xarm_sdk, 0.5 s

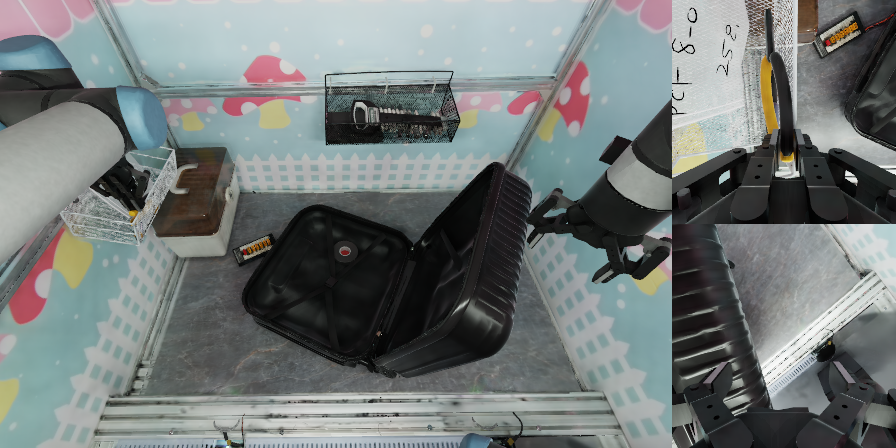R 330 -297 479, 2 0 -100, -67 -74 -1, 85. L 528 458 407, -1 1 -100, -4 -100 -1, 12. Camera 82 46 880, 63 -1 -78, -2 -100 -1
right.set_servo_cartesian([330.4, -296.7, 478.9, -179.3, -0.7, -42.0])
right.set_gripper_position(849)
left.set_servo_cartesian([528.4, 458.5, 406.8, -179.2, 0.6, -2.3])
left.set_gripper_position(120)

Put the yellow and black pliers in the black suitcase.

left.set_servo_cartesian([527.1, 452.5, 503.1, -179.8, 0.7, -2.3])
left.set_gripper_position(0)
